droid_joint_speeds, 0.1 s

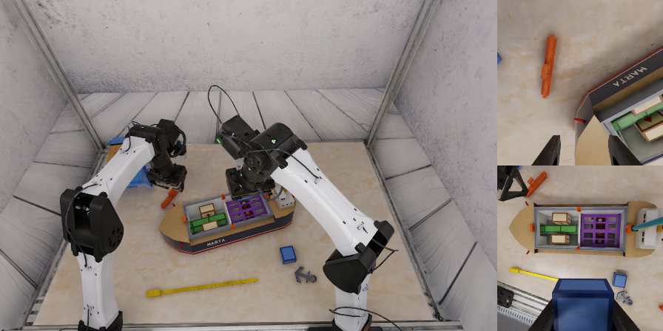R joints 46 107 131 -93 5 28, 281 -42 299, 32 19 -93, 29 -95 -10, 45. L joints -16 120 116 -79 2 1, 412 182 146, 10 -6 -99, -29 -96 3, 43. Camera -136 -49 865, 66 -1 -75, -2 -100 -1

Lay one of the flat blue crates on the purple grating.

[-0.05, 0.45, 0.31, -0.04, -0.02, -0.05, 0.62, 0.08, 0.08, 0.08, 0.00, 0.00, 0.21, 0.54]
